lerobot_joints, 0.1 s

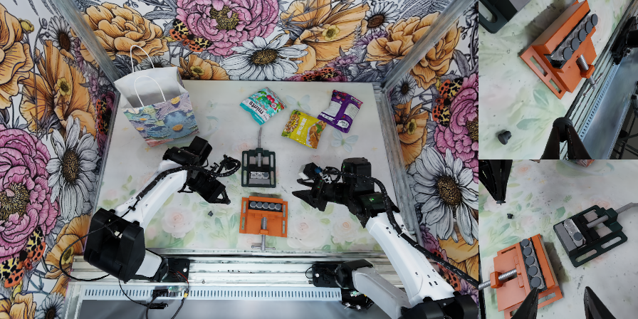R joints 11 71 45 -31 -44 -36, 256 -136 154, 25 76 -61, 89 -42 -16, 42. L joints -21 96 67 -64 42 18, 216 95 120, -30 -61 -74, -52 -55 66, 9. Camera 58 51 912, 35 0 -94, 4 -100 1
{"right_j1.pos": 11.1, "right_j2.pos": 70.9, "right_j3.pos": 44.7, "right_j4.pos": -30.9, "right_j5.pos": -44.4, "right_j6.pos": -35.7, "right_grip.pos": 45, "left_j1.pos": -21.2, "left_j2.pos": 95.9, "left_j3.pos": 66.5, "left_j4.pos": -64.4, "left_j5.pos": 42.4, "left_j6.pos": 18.5, "left_grip.pos": 9}

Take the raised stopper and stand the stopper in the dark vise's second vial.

{"right_j1.pos": 13.4, "right_j2.pos": 68.6, "right_j3.pos": 38.5, "right_j4.pos": -16.5, "right_j5.pos": -52.4, "right_j6.pos": -27.9, "right_grip.pos": 45, "left_j1.pos": -19.1, "left_j2.pos": 96.9, "left_j3.pos": 66.3, "left_j4.pos": -61.6, "left_j5.pos": 55.9, "left_j6.pos": 10.7, "left_grip.pos": 5}
